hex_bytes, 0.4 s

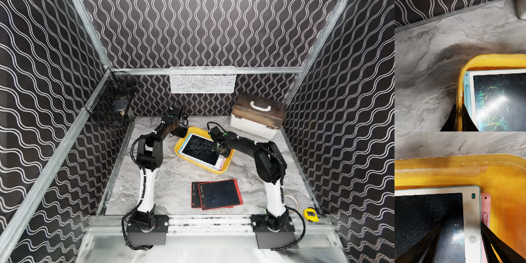R 141 853 530, 6 94 33, 89 10 -45, 71. L -97 832 645, 26 92 30, 89 -10 -45, 9. Camera 897, -1 77 63, 100 1 0

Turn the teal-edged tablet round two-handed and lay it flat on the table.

85A7977148AE81783540680E7E07F88248007E8FFF
